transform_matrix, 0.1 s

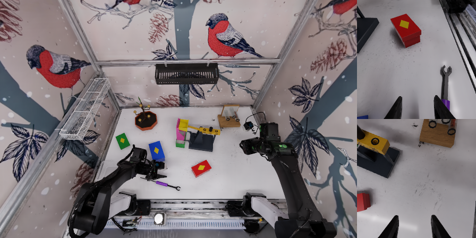R 263 -298 219, 56 12 -82, 24 -97 3, 40. L 164 132 76, 4 -84 -55, -100 0 -7, 38. Camera -121 34 899, 64 2 -77, 1 -100 -2
right matrix: 0.796 0.241 0.555 0.263 0.213 -0.970 0.115 -0.298 0.566 0.027 -0.824 0.219; gripper: 0.040
left matrix: -0.054 -0.998 0.039 0.164 -0.549 -0.003 -0.836 0.132 0.834 -0.066 -0.547 0.076; gripper: 0.038

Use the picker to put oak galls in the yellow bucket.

right matrix: 0.793 0.258 0.552 0.257 0.214 -0.966 0.146 -0.294 0.571 0.003 -0.821 0.215
left matrix: -0.139 -0.981 -0.132 0.131 -0.507 0.185 -0.842 0.146 0.851 -0.050 -0.523 0.077
